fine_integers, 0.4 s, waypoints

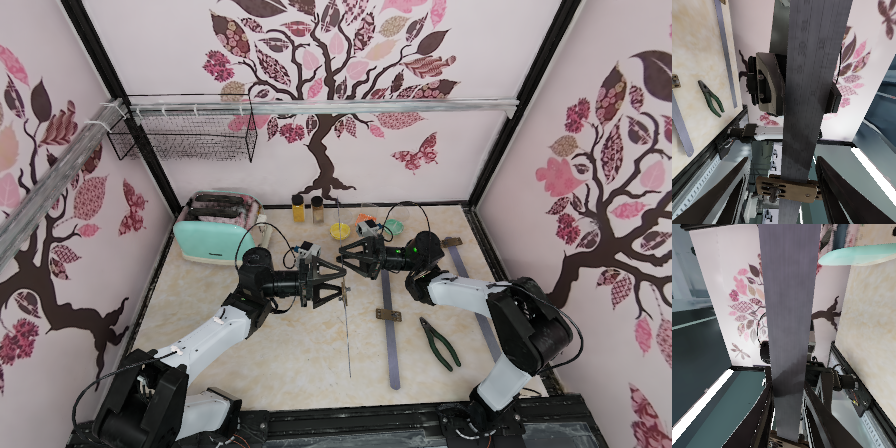R 296 21 283, 1 99 13, -2 13 -99, 27. L 229 34 274, 2 -100 -1, 7 -1 100, 65. Camera -147 64 889, 67 -3 -74, -3 -100 2
29640,2087,28328,-14449,231,128,2701,22906,3407,27401,15831,764,-371,6525

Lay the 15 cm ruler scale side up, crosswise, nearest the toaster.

29634,2087,28326,-14449,229,131,0,23279,3239,28752,15660,350,184,6574
